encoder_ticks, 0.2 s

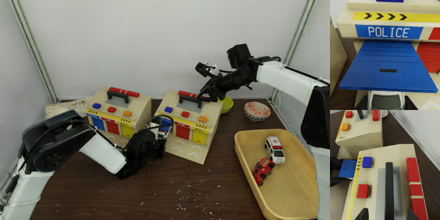R joints 18 122 114 -42 -36 -34, 489 -134 210, 31 71 -63, 91 -41 -1, 41. L joints -49 129 63 45 -23 -11, 412 26 48, 86 -39 -34, -40 -91 3, 39. Camera -177 16 669, 78 -1 -63, -1 -100 0
2257,3440,3343,1573,1642,1658,41,1491,3511,2761,2555,1789,1928,39

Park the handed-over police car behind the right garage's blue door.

2267,3472,3339,1601,1663,1672,40,1507,3544,2813,2512,1823,1946,0
